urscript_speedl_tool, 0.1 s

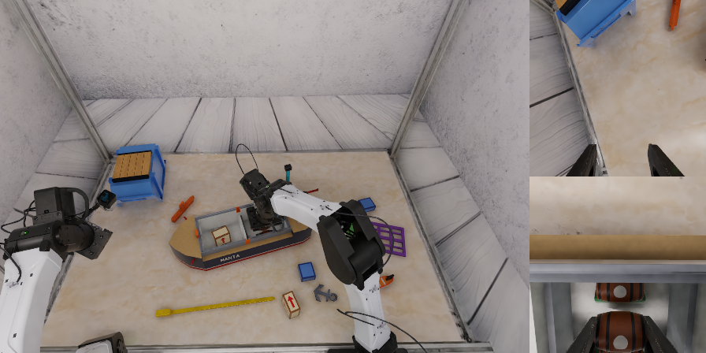R -10 810 521, -10 95 30, 96 1 29, 41. L -428 664 389, -15 84 53, 88 36 -32, 44. Camera 865, 0 75 66, 100 1 0

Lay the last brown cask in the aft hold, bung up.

speedl(in_tool([0.000, 0.000, 0.000, 0.00, 0.00, 0.00]), a=5) # right
rq_move(169) # right
speedl(in_tool([0.000, 0.000, 0.000, 0.00, 0.00, 0.00]), a=5) # left
rq_move(136) # left
